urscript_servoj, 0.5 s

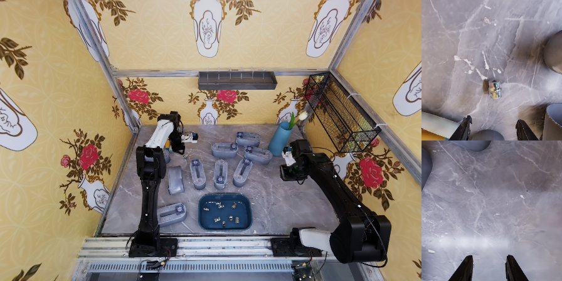R joints 3 73 60 -60 1 0, 266 -294 148, 30 0 -96, 3 -100 1, 34. L joints -7 139 130 -79 10 71, 475 224 85, 3 -17 -99, -98 -21 0, 45. Camera -135 48 886, 64 1 -76, 0 -100 -1
servoj([0.0448, 1.2772, 1.0474, -1.0446, 0.0093, 0.0063]) # right
rq_move(160) # right
servoj([-0.1144, 2.4204, 2.2674, -1.3705, 0.1692, 1.2401]) # left
rq_move(129) # left

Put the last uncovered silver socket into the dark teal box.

rq_move(159) # right
servoj([-0.1145, 2.4268, 2.2631, -1.3678, 0.1640, 1.2331]) # left
rq_move(128) # left
